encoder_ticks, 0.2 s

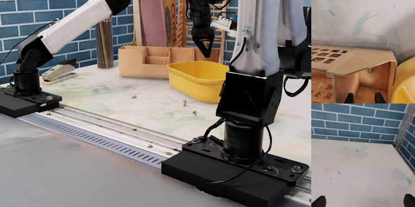R joints -2 88 13 65 4 -8, 367 -331 123, 98 -11 -19, -8 -99 15, 94. L joints -25 149 149 -74 -4 38, 509 80 91, 27 -5 -96, -86 -46 -22, 23. Camera -539 -562 296, 74 60 -30, 63 -78 0
2026,3052,2192,2788,2094,1960,94,1765,3746,3744,1202,1998,2483,23

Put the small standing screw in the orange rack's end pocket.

2026,3052,2192,2788,2094,1960,94,1763,3599,3643,1155,1998,2482,25
